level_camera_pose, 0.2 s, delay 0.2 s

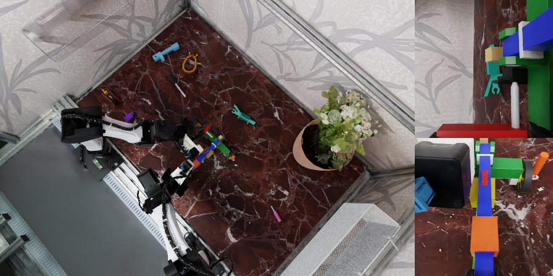R -75 1053 98, 54 63 56, 73 -2 -68, 14. L -13 1054 271, 92 32 24, -25 93 -28, 62. Camera 1166, 0 98 21, 100 0 0
R481763275554563556573498432014 L497763318592532524475593472062

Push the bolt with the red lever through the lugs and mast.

R481763275554563556573498431000 L499764317592532524474593474021
